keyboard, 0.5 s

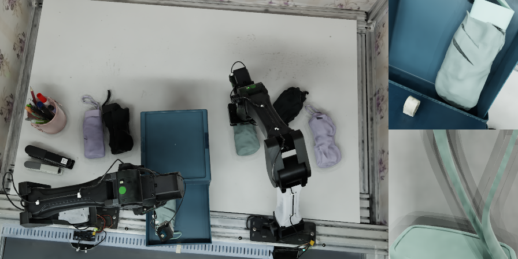R 157 1439 415, 0 100 0, 99 0 12, 48. L -91 1204 137, 19 98 2, -90 18 -39, 5. Camera 1455, 0 97 26, 100 0 0

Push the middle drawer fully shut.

R> d1 r50 s4 x44 L> a4 r17 w45 k2 q18 l4 x1
